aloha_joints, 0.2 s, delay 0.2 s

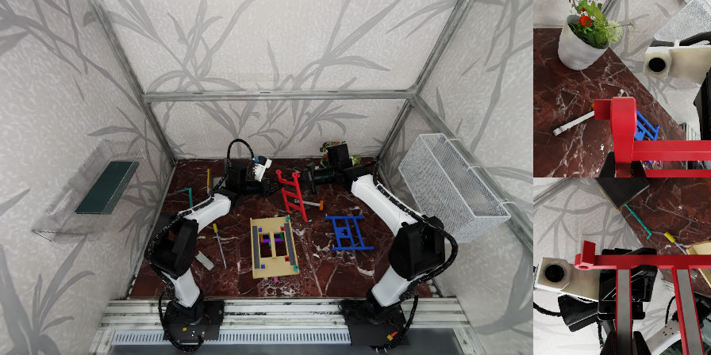R joints 18 99 85 -30 -56 85, 369 -35 273, 13 91 -39, -58 -24 -78, 11. L joints -23 101 66 12 46 -24, 396 4 217, 31 -91 -28, -66 -41 62, 9. Camera -119 46 888, 64 1 -77, 0 -100 -1
[-0.406, 1.768, 1.156, 0.207, 0.798, -0.413, 0.10, 0.315, 1.726, 1.489, -0.521, -0.974, 1.491, 0.12]

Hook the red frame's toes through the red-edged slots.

[-0.406, 1.770, 1.153, 0.211, 0.798, -0.414, 0.00, 0.316, 1.721, 1.482, -0.510, -0.967, 1.503, 0.26]
